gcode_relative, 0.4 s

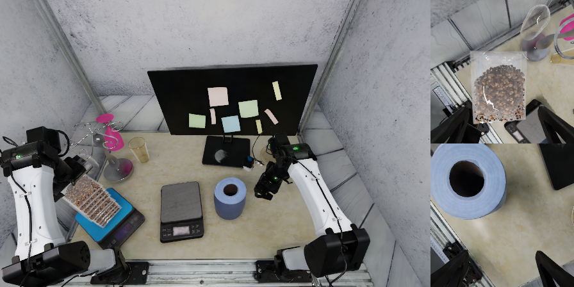R 245 -233 214, 14 24 -96, 85 -53 -1, 86. L 217 426 302, 26 26 -93, 86 -51 10, 87. Camera -132 -55 882, 66 0 -75, -1 -100 -1

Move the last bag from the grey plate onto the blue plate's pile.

T1 G91 G1 X0.0 Y0.0 Z0.0 A0.0 B0.0 C0.0 S87.4
T2 G91 G1 X-0.1 Y-0.9 Z-0.7 A0.0 B0.0 C0.0 S87.4
